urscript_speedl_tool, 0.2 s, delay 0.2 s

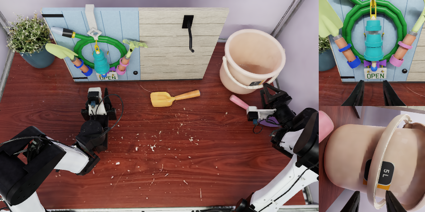R 432 754 449, -37 8 93, -16 -99 2, 37. L -155 712 396, -6 0 100, 100 0 6, 30. Camera 861, 5 90 44, 100 -5 0

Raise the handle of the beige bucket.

speedl(in_tool([-0.001, -0.002, 0.012, 0.01, 0.00, -0.01]), a=5) # right
rq_move(149) # right
speedl(in_tool([0.000, 0.000, 0.000, 0.00, 0.00, 0.00]), a=5) # left
rq_move(166) # left
